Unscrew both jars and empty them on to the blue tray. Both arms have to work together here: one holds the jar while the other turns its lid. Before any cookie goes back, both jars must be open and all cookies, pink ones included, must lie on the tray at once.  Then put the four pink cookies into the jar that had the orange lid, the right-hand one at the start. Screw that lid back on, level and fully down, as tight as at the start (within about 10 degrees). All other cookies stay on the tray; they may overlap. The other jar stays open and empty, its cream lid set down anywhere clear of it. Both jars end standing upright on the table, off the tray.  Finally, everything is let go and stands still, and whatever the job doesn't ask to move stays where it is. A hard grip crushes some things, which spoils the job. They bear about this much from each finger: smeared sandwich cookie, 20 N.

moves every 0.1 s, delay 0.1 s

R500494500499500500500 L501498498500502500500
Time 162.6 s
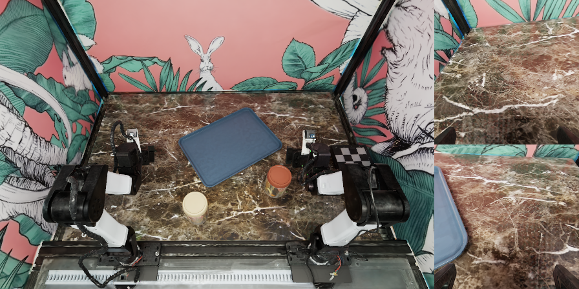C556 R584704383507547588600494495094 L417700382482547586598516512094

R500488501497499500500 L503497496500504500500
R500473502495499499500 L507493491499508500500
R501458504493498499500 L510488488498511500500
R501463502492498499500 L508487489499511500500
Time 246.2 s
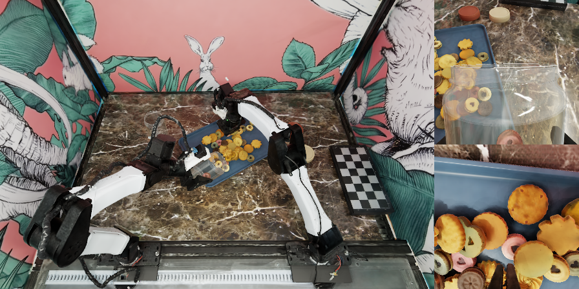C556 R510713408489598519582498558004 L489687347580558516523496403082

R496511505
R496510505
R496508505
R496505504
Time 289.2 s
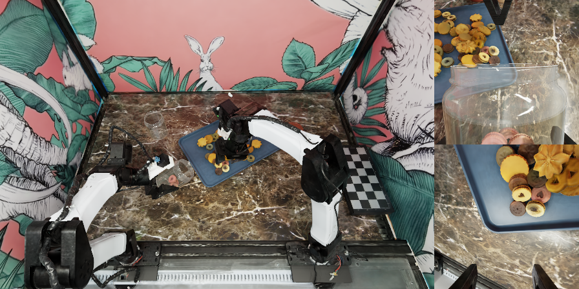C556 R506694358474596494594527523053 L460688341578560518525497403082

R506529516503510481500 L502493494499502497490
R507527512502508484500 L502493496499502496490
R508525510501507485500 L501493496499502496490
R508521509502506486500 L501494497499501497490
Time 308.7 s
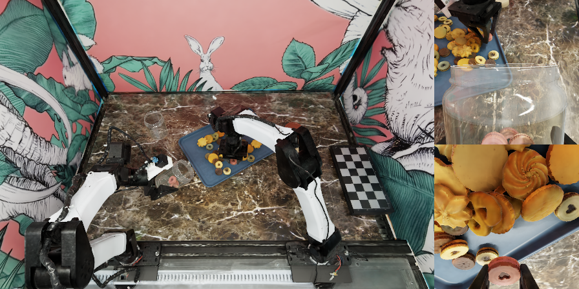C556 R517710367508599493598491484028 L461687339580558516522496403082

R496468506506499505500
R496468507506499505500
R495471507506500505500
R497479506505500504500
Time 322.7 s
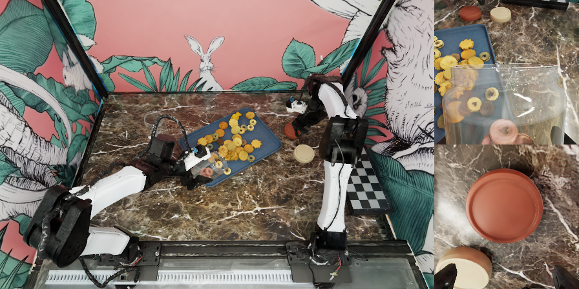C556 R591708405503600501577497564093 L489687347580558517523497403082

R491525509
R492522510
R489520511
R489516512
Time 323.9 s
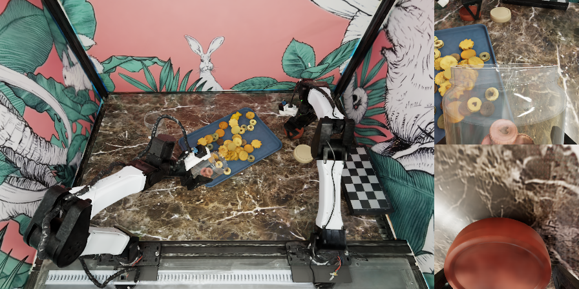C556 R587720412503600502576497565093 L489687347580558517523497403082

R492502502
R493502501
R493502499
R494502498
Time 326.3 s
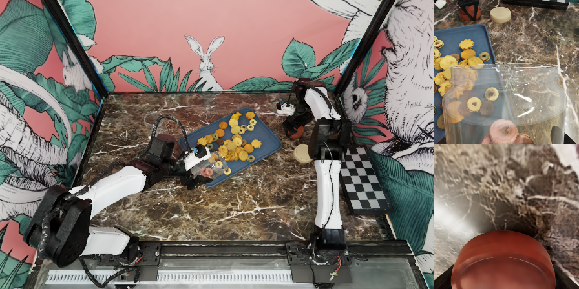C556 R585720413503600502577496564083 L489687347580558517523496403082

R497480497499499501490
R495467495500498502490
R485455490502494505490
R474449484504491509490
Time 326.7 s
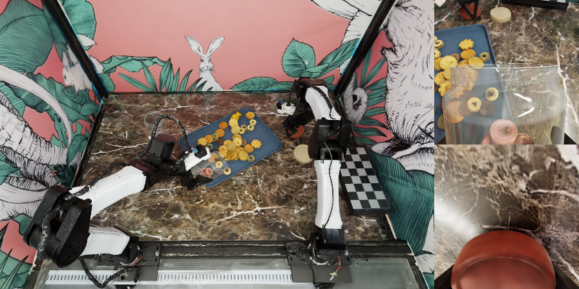C556 R584718412503600499577498564083 L489687347580558517523496403082

R466445478505488511490
R462440481509486513490
R461442484512485514490
R472456493511489511490
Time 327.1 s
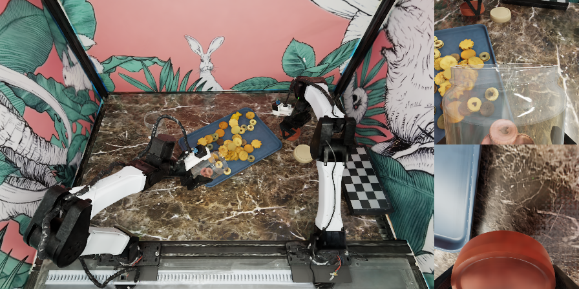C556 R576712404495600496572507570083 L489687347580558517523496403082

R472461493511489511490
R470462492511488512490
R465459485511486514490
R471458492512489511490
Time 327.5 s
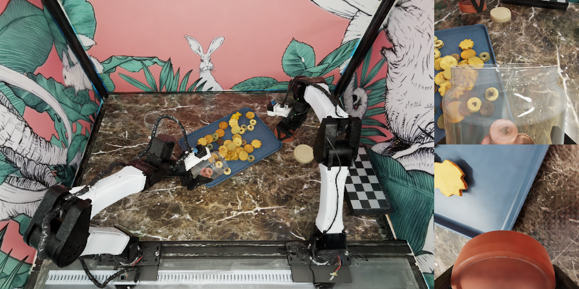C556 R566705397484599497562513577083 L489687347580558517523496403082

R470456493513488512490
R468457491512488513490
R464457484511486514490
R470461489510489512490
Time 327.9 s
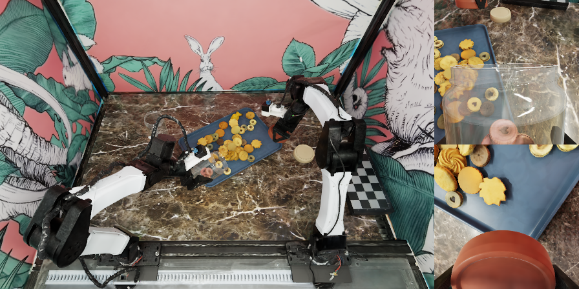C556 R557698392474597499553515584083 L489687347580558517523496403082

R469460487511489513490
R469460485510488514490
R464459479510486515490
R470462486510489512490
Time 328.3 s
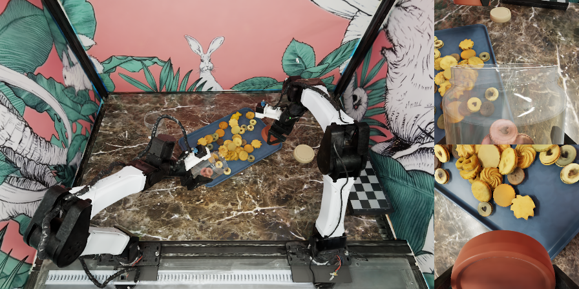C556 R548693386465594499543517589083 L489687347580558517523496403082

R469462483510489513490
R468463481510488514490
R464463476510487516490
R471465483510489513490
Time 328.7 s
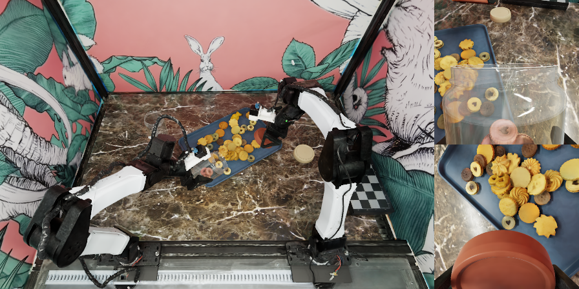C556 R538688380456590497532519593083 L489687347580558517523496403082

R470465483511489514490
R469465482511489515490
R464465475510487516490
R470466482510489514490
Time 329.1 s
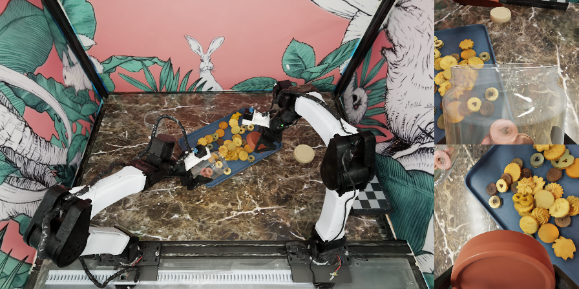C556 R529684372448585494521519596083 L489687347580558517523496403082

R469465482510489515490
R468466480510489516490
R463466474510487517490
R471467480510490515490
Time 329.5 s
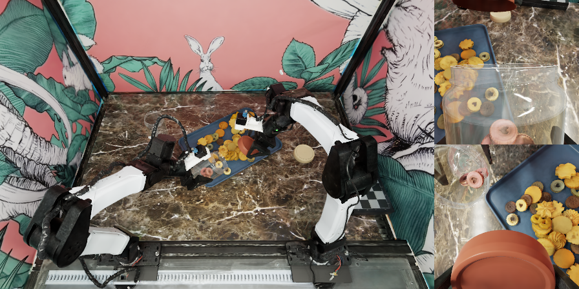C556 R520680365441580491509518598083 L489687347580558517523496403082

R470471484510490516490
R471476487510490516490
R469479486509489516490
R471478487509490515490
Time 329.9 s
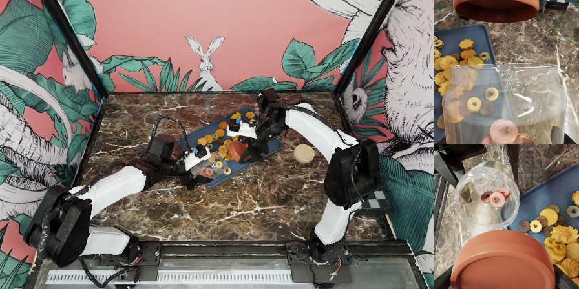C556 R511678359435575487498516599083 L489687347580558517523496403082

R476478492510492515490
R480480495510493513490
R483480497509494512490
R484479499509494512490
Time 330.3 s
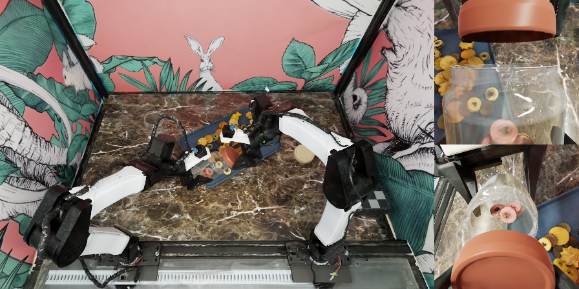C556 R505679355431570483490514599083 L489687347580558517523496403082

R485480499508495511490
R486482498508495510490
R488483498507496509490
R489483499506496509490
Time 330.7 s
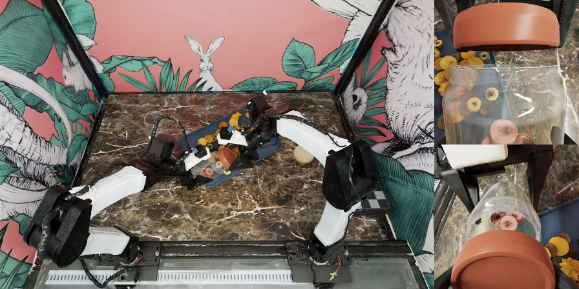C556 R502679354428568483486511598083 L489687347580558517523496403082

R490483500506496509490
R491482500506497508490
R493483500506497507490
R494483500505497506490
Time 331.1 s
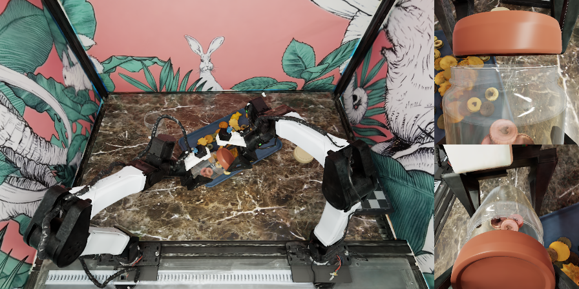C556 R501679354427566482485510598083 L489687347580558517523496403082

R494482500505497506490
R494482500505498506490
R494482500505498506490
R495483500505498506490
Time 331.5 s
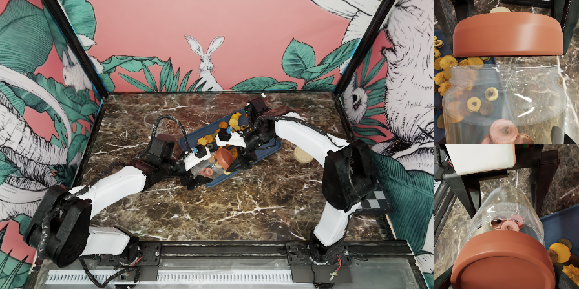C556 R500679353427565482484509598083 L489687347580558517523496403082

R497484501504498505490
R498487501504499503490
R499491502503500502490
R500495501
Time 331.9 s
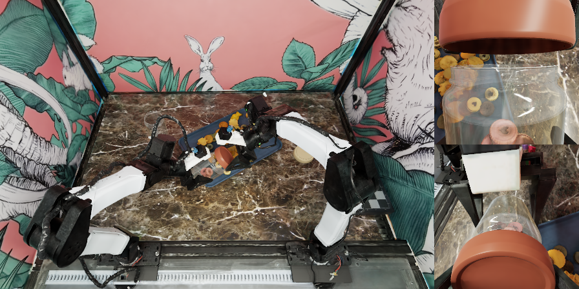C556 R499676353424563483482505598083 L489687347580558517523496403082

hold
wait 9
R500503501
R499505501
R496509500
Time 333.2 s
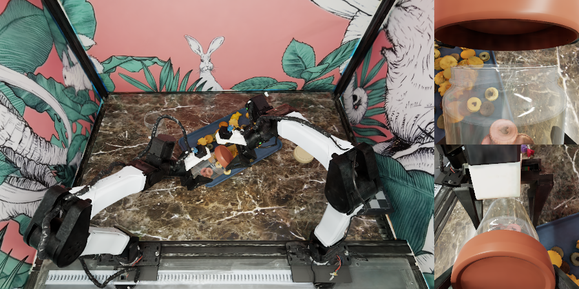C556 R499674353424563484482503598083 L489687347580558517523496403082

R493514499
R494514498
R495517497497500498490
R495517498497501498490
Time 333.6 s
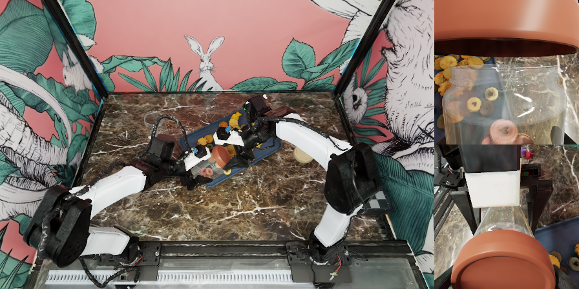C556 R497674354423562485481501598083 L489687347580558517523496403082

R495519497497501497490
R494521496497500497490
R494520496497500497490 L501498502
R494520497497500497490 L502496503
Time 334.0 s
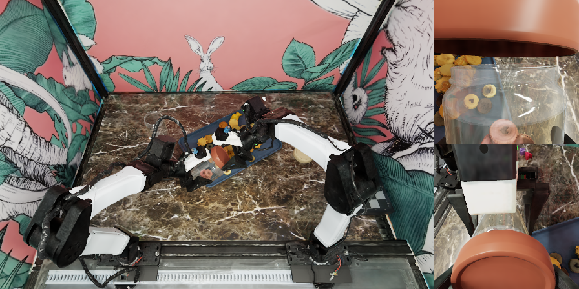C556 R496675354422561485482501598083 L489688346579559516523495403082

R493522496497500497490 L502494503
R493522495497500497490 L502494503503501498490
R494522495497499497490 L503493503503501498490
R495520495497499497490 L504491503503501497490
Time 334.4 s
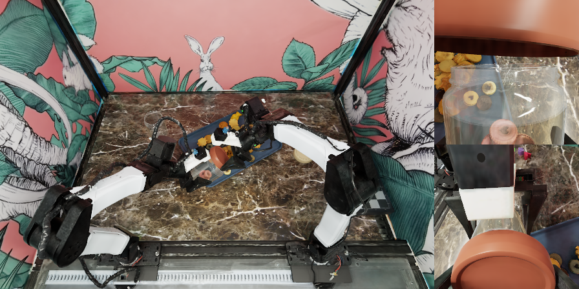C556 R495676354422561486483501599083 L488690346578561516524494403082

R495519495497499497490 L504491504503501497490
R495519495497499497490 L504491504503501497490
R495519495497498498490 L504491503503501497490
R495517495498498498490 L504491503503501497490
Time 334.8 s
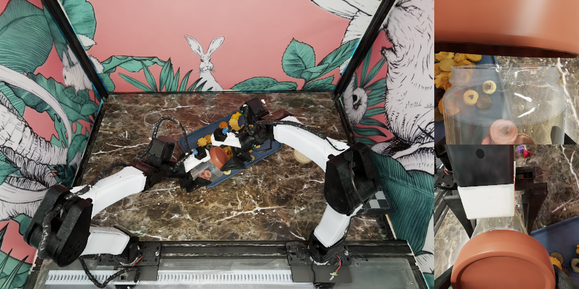C556 R495677354423562486484502599083 L488690346578561516524494403082

R494516496498498498490 L504491503503501497490
R494516496498498498490 L504491503503501497490
R494515496498498499490 L504491503503501497490
R494515495498498499490 L504491502503501497490
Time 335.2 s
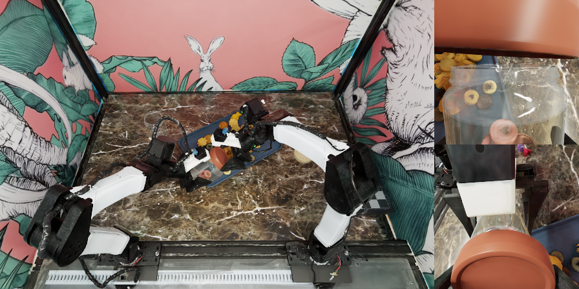C556 R495677354423563486484502599083 L488690347578561516524494403082

R494515495498498499490 L504491502503501497490
R494515495498498499490 L504491503503501497490
R493514496498498499490 L505491502503502497490
R493513496498498500490 L505491502503502497490
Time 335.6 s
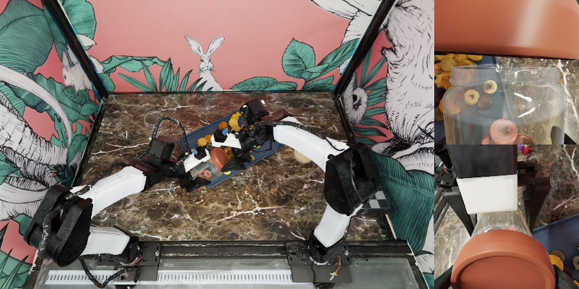C556 R495678354424563486484503599083 L488690347578561516525494403082

R493513496498497500490 L505491502503502497490
R493512496498497500490 L505491502503502497490
R493512496498497500490 L505491502503502497490
R493512496498497500490 L505491502503501497490
R493512496498497500490 L505491502503501497490
R493512496 L505491502503502497490
R493512497 L504491502503502497490
R492512497 L504491502503502497490
R492512497 L505491501503502497490
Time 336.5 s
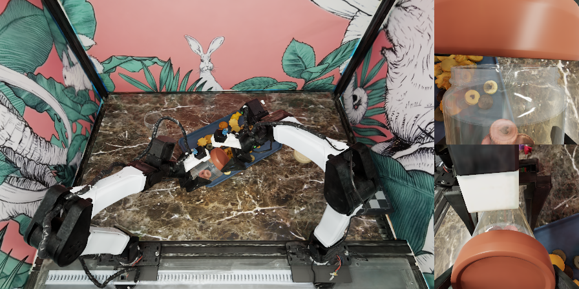C556 R496678353424563486484503599083 L488690347578561516525494403082

R492511497 L505492501502502497490
R492510497 L505492500502502498490
R491509498500497501490 L505493499502502498490
R491506495499497502490 L503496498
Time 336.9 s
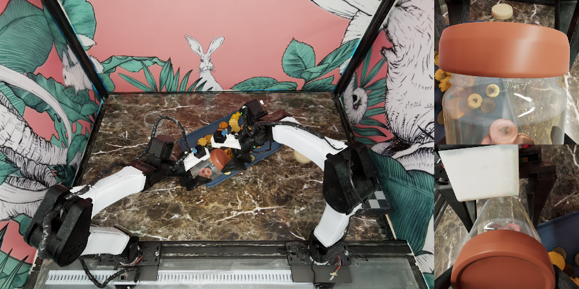C556 R495680353425564486484503599083 L489687348580558517524497403082

R497506498 L498504497498500502490
R497506498 L498504497
R497506498 L498504497498500502490
R497506498 L498504497497500502490
R497506498 L498504497497499502490
R497506498 L498504497497499502490
R497506498 L498504497497500502490
R498506498 L499503497
R498504499 L499502498
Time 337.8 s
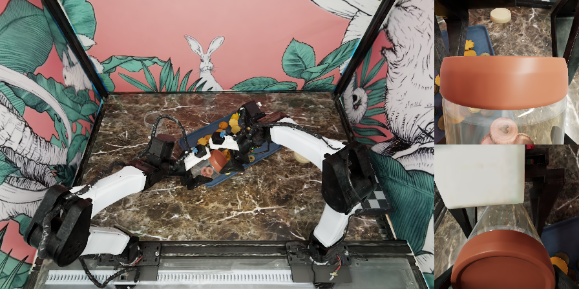C556 R494680353424564484483504598083 L489687348580558517523496403082

R499502500
hold
L501498501
L501498501
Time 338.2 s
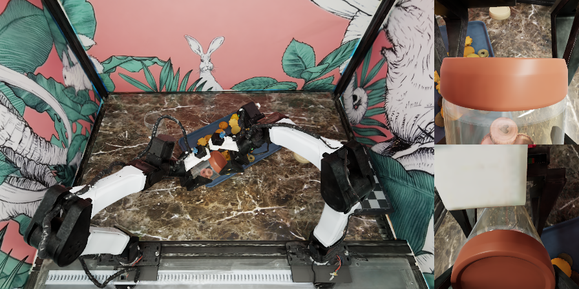C556 R494681352424563484483505598083 L489688347579559516523495403082

R499499501483514496490 L501498501
R499500501465529491490 L501498501
R500499501451541487490 L501498501
R500499501443547485490 L502498501
